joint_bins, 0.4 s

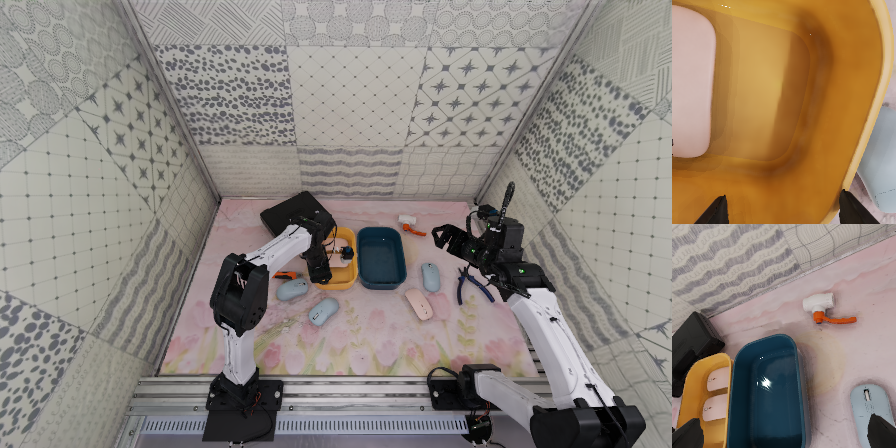R joints 2 62 61 -33 -11 27, 340 -257 273, 81 22 -55, -8 -88 -47, 93. L joints -28 112 90 -62 7 48, 331 102 82, 1 -16 -99, -97 -22 3, 63. Camera -109 63 883, 63 -1 -78, 0 -100 1

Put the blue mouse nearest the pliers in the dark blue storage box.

128 128 128 128 128 128 255 120 79 64 165 125 84 172
